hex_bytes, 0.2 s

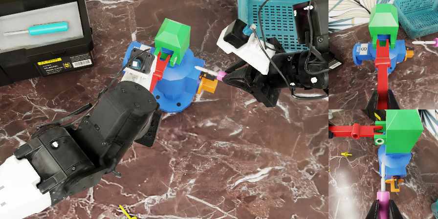R 111 633 346, -70 66 28, 39 2 92, 16. L -44 624 302, 27 61 74, 93 3 -36, 13. Camera 857, -1 91 41, 100 1 0

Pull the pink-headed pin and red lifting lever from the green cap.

6268147DC6B47F5935FFF7637E274F7CD81080AFFF
